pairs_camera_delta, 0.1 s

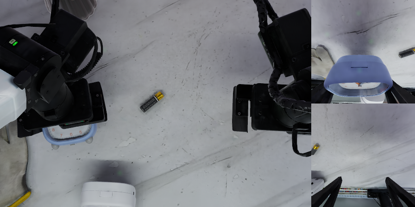R 187 21 646, -1 17 99, 100 5 0, 94. L -147 27 686, 3 31 95, 98 -18 3, 91. Camera 753, 0 -19 -98

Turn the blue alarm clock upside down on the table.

R: position x=+0 y=+2 z=+1 rotation rx=-0.6 ry=+0.4 rz=-1.2 grip=+1 | L: position x=+61 y=-19 z=-23 rotation rx=+19.7 ry=-2.1 rz=-0.2 grip=-13
